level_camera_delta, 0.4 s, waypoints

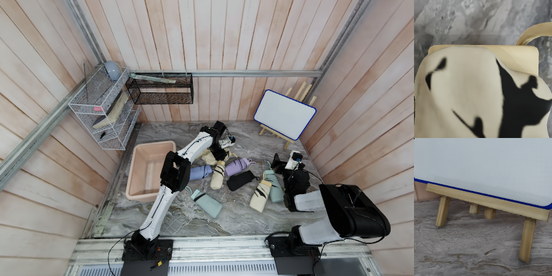R 404 671 422, 20 9 97, 98 2 -21, 85. L 76 765 499, 30 95 13, 42 -1 -91, 61. Camera 800, 0 77 63, 100 0 0

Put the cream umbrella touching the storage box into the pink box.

R500500500 L503505500500500499499
